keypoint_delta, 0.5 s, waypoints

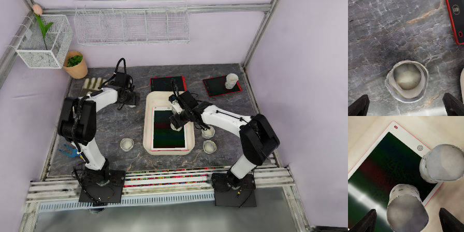R 43 819 463, -32 87 38, 76 0 65, 85. L -228 844 587, 3 88 47, 100 1 -8, 91. Camera 916, 2 87 50, 100 -2 0

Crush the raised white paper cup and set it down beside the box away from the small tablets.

R500508500506501500499501494 L501496495505499500496499502
